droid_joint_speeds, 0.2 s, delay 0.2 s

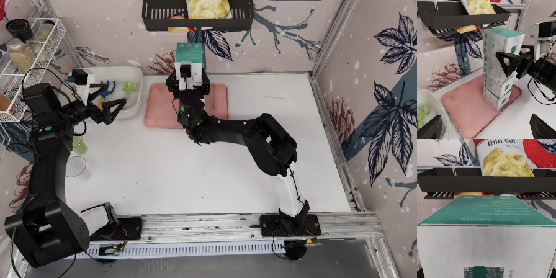R joints 50 119 81 51 51 -10, 460 33 287, 99 -3 14, -3 -100 1, 88. L joints 19 63 53 -10 62 16, 331 262 319, 71 -68 -19, -68 -73 2, 88. Camera -172 -15 867, 53 -2 -85, -2 -100 1

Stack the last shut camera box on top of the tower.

[0.04, -0.04, -0.09, 0.06, 0.06, -0.01, 0.00, 0.00, 0.00, 0.00, 0.00, 0.00, 0.00, 0.00]
